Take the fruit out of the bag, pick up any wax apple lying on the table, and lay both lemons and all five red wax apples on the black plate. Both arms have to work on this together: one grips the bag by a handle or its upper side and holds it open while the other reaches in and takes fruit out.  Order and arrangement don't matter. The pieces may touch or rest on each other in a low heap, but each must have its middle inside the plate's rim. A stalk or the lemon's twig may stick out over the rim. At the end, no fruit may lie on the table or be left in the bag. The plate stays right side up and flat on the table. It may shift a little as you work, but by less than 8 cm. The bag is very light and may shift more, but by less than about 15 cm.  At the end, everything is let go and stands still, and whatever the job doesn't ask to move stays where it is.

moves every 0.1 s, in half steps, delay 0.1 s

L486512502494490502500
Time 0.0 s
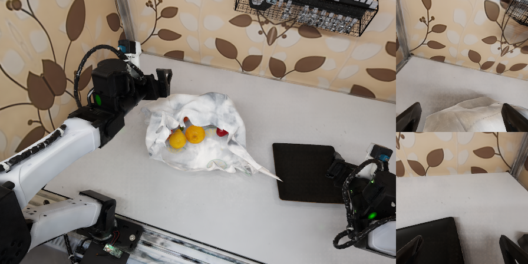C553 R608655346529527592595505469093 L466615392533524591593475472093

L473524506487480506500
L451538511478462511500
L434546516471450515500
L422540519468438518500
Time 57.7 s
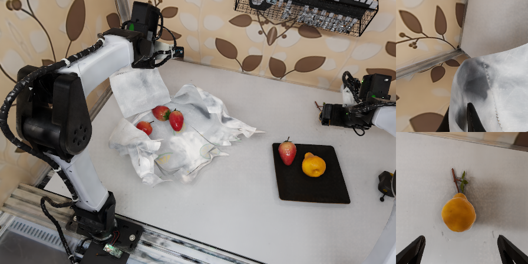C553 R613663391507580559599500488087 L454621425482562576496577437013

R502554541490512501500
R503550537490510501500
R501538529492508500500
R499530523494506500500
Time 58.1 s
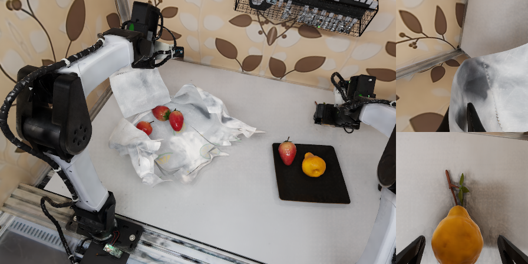C553 R613672397509583556599500483087 L454621425482562576496577437013

R495518512
R496510507
R497506503
R497506503
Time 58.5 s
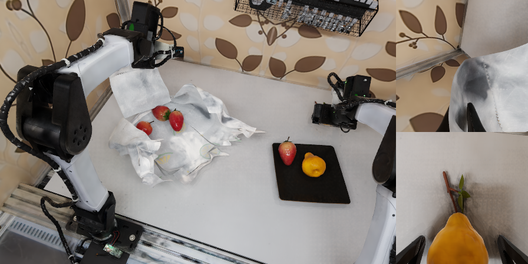C553 R613674399510583555598501482087 L454621425482562576496577437013

R497506503
R497506503
R497506503
R498506499
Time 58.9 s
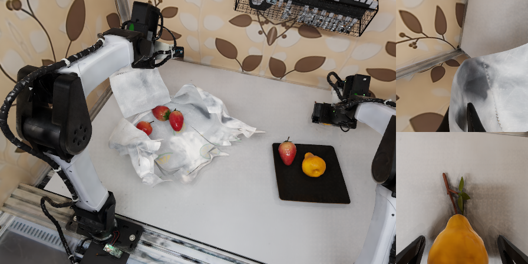C553 R613674400510583554598500481087 L454621425482562576496577437013

R499506498
hold
hold
hold
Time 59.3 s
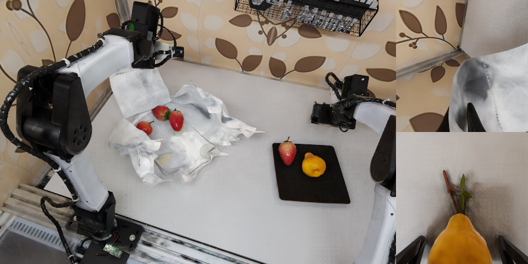C553 R613675399510584553598500481087 L454621425482562576496577437013

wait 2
R501498502502500499494
R500498500500500500494
R500498500500500500488
R501498502500500500488
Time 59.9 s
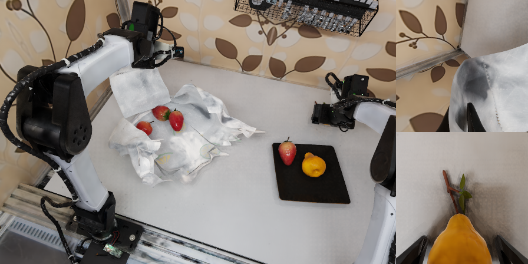C553 R613675399510584553598500481080 L454621425482562576496577437013

R500498500500500500488
R500500500500500500488
R499502498500500500488
R499502498500500500488
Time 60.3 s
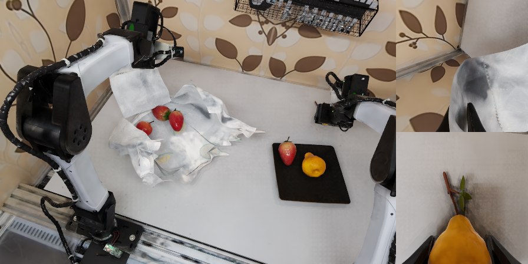C553 R613675400511584553598500481061 L454621425482562576496577437013

R499502498500500500488
R499502498500500500488
R499502498500500500488
R499502498500500500488
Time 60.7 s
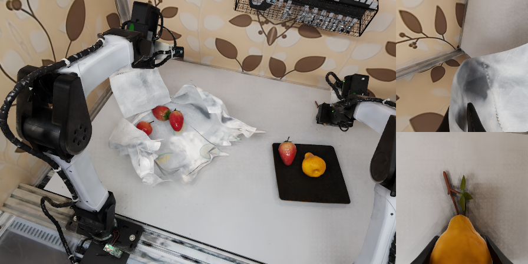C553 R613675400511584553598500481051 L454621425482562576496577437013

R499502498500500500488
R499502498500500500494
R499502498500500500494
R497494489494500502494
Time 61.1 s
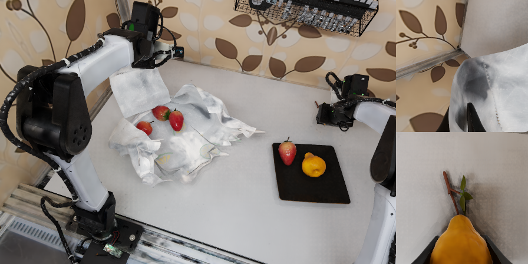C553 R613675400511584553598500481050 L454621425482562576496577437013

R496484478490500503504
R494448475489500503500
R493414471489498503500
R483378465494490502500
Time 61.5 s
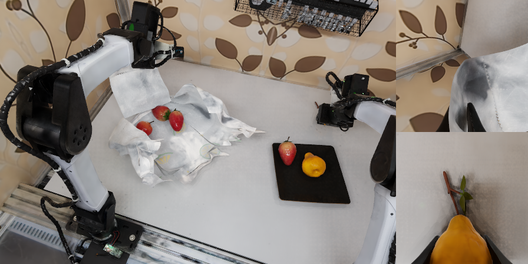C553 R612675399510586551598500481050 L454621425482562576496577437013

R477344467506484500500
R466344456516456497500
R455362443520430498500
R449414407512416498500
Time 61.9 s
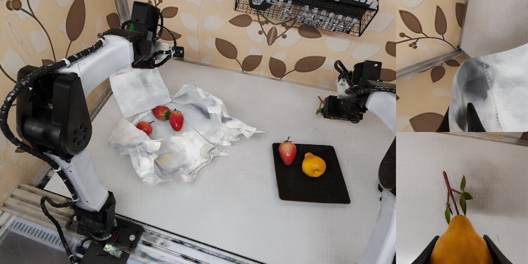C553 R609659393505586551600500490050 L454621425482562576496577437013

R447458382506414500500
R451480373502418499500
R448478376502420501500
R456470405511428501500
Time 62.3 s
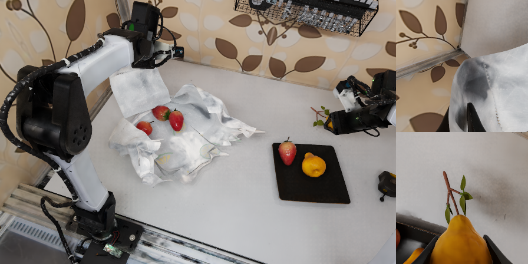C553 R604655375486586549597501526050 L454621425482562576496577437013

R464470423513438500500
R476488449515456500500
R483506465514470498500
R488526481515482500500
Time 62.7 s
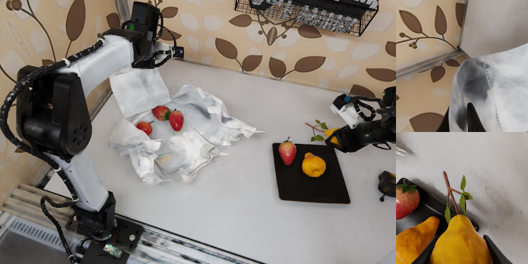C553 R600656364474586545587501549050 L454621425482562576496577437013

R495534497515490500500
R497532505515492500500
R499532509513494500500
R496530501506494505500
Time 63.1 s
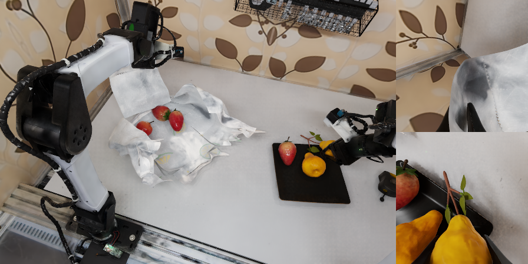C553 R599665361473585545585499552050 L454621425482562576496577437013

R494532494500494506500
R492518494500494506500
R493504496502494506500
R493498498504494505500
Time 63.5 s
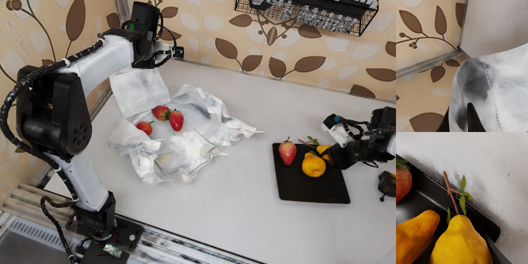C553 R599670360473585545585500552050 L454621425482562576496577437013

R495498497502494506500
R495498497502494506500
R493496498502496506500
R495496497502496506500
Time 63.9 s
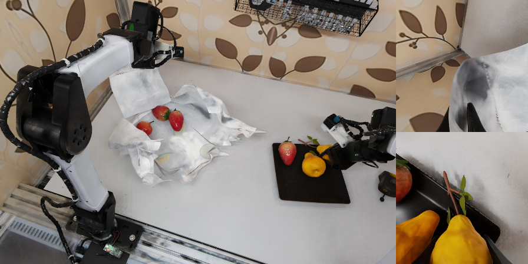C553 R599670360472585545585500553050 L454621425482562576496577437013

R495498497
R497498497
R497500497
hold
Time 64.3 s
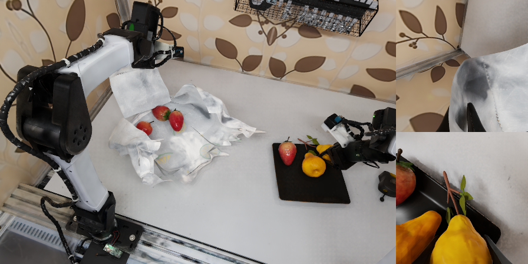C553 R599669360470584546584501554050 L454621425482562576496577437013

hold
hold
hold
hold
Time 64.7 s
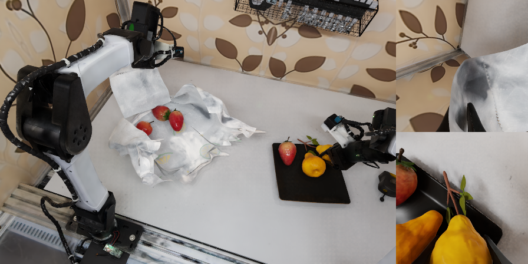C553 R598669360470584545584501554050 L454621425482562576496577437013

R499498496498500499514
R497496490494500502512
R495482483490500503507
R493466477489500503500
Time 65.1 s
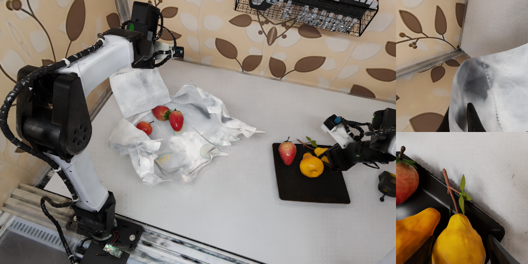C553 R598670359469585543584503554062 L454621425482562576496577437013

R500424485
R506384494502502499500
R484362503516502499500
R457360505527500500500
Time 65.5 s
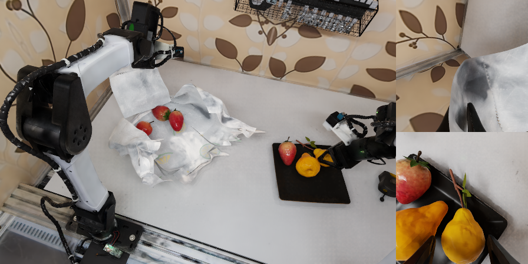C553 R597663357467586539584507554062 L454621425482562576496577437013

R407398491531498505500
R368434484528496510500
R346466469523494514500
R350468475526496515500
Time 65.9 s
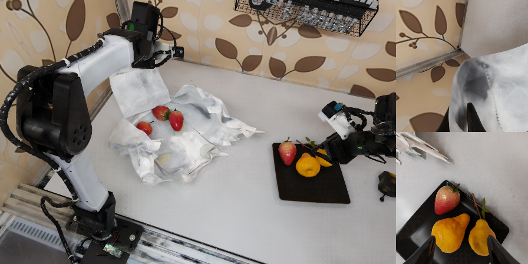C553 R582650353464580548581502559062 L454621425482562576496577437013

R359464478527500515500
R364460481529500514500
R376460485529502512500
R390464490526504511500
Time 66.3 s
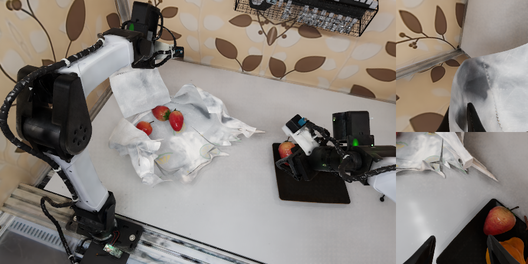C553 R556649344453574548574504567062 L454621425482562576496577437013

R408468493524506509500
R419468495522506510500
R435470501519506509500
R446470502519506509500
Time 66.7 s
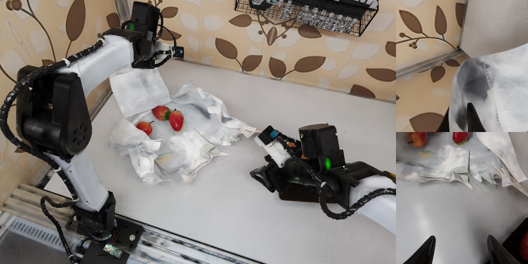C553 R539650338448570548570503571062 L454621425482562576496577437013

R464470505517506507500
R474474504514504506500
R487470512514506504500
R495470516514508504500
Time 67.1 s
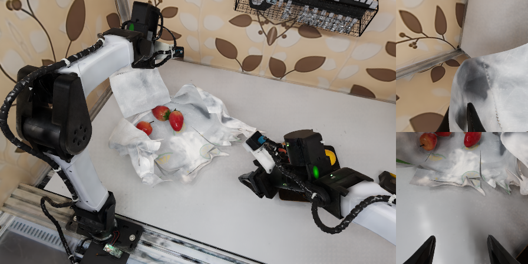C553 R532650335445569547568503573062 L454621425482562576496577437013

R499470517514508504500
R499470517514508504500
R499470517514508504500
R499470517514508504500
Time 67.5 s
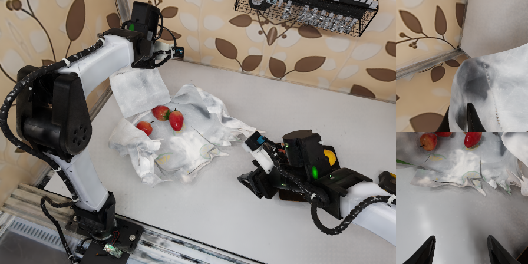C553 R532650335446569548568503573062 L454621425482562576496577437013

R500474515512506505500
R501482510507504504500
R499494504
hold
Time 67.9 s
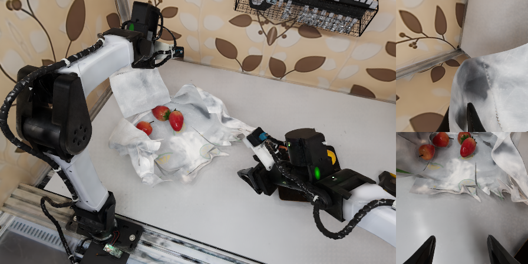C553 R531646337446565553570500571062 L454621425482562576496577437013

hold
hold
hold
hold
L502480485500496506490
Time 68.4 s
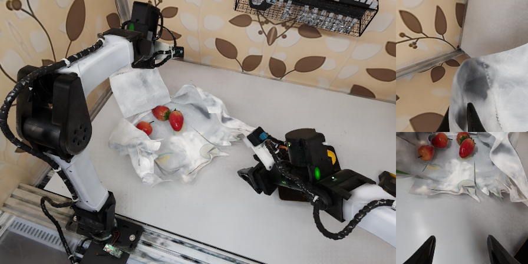C553 R532646337446565554571500571062 L454621425482562576496577437013

L503462470500492515490
L520428454506492519490
L531400445511494522490
L535392443515494521490
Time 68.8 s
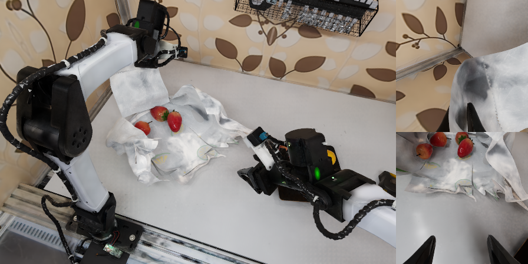C553 R532646337446565554571500571062 L457616421478561576492577437012

L531396445516492518490
L526414448513492517490
L523428451513492515490
L520438456510492514490
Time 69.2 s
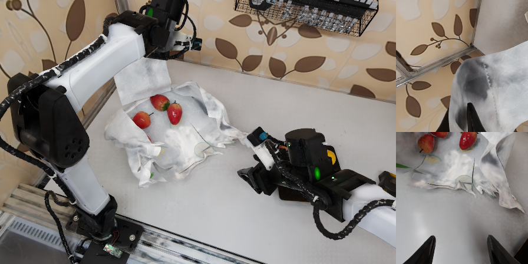C553 R532646337446565554571500571062 L467601414476553582485581443012

L519442459512492511490
L514448464511492509490
L512456469509492510490
L505464469507490510490
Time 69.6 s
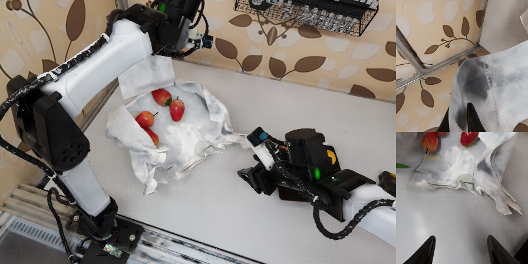C553 R532646337446565554571500571062 L473593408475548584482583447012

L503468470505490511490
L526462469506496506490
L549454470509502501490
L505500509502498499490
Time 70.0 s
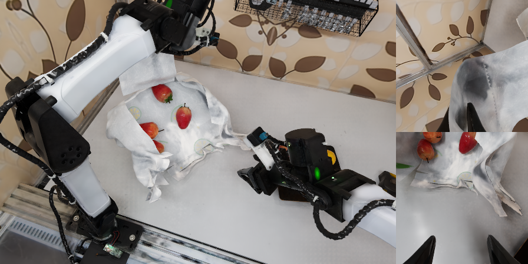C553 R532646337446565554571500571062 L477586403475544586480585451012

L446558550493494498490
L465540523494490506490
L522478475503496511490
L550466493511512495490
